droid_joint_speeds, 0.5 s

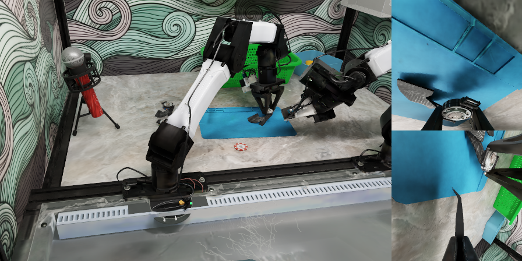R joints 59 67 25 -19 38 -52, 216 -153 64, 73 2 -68, 67 18 72, 9. L joints -47 145 134 -81 11 -74, 301 -67 40, -17 -10 -98, 46 -89 1, 36. Camera -662 364 557, 84 -17 -51, -18 -98 2

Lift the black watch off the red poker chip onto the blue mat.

[0.30, 0.32, 0.07, -0.06, 0.38, -0.02, 1.00, 0.00, -0.01, -0.02, 0.01, 0.00, 0.00, 0.67]
